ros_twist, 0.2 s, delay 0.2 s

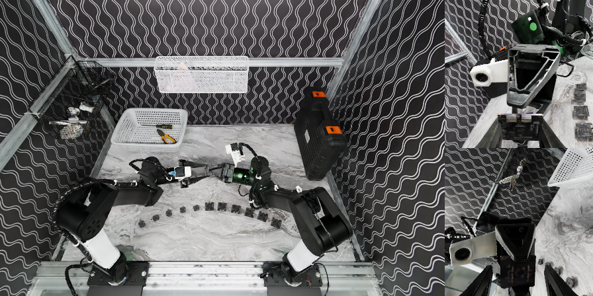R 300 -14 223, 20 98 1, 47 -9 -88, 56. L 299 5 219, 11 -99 6, -87 -12 -48, 37. Camera -125 -62 879, 63 0 -78, 0 -100 0

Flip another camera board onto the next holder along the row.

right_twist: {linear: {x: 0.022, y: -0.070, z: -0.013}, angular: {x: -0.43, y: -0.19, z: -0.01}}
right_gripper: {position: 0.057}
left_twist: {linear: {x: -0.009, y: 0.049, z: 0.003}, angular: {x: 0.30, y: 0.24, z: 0.23}}
left_gripper: {position: 0.032}
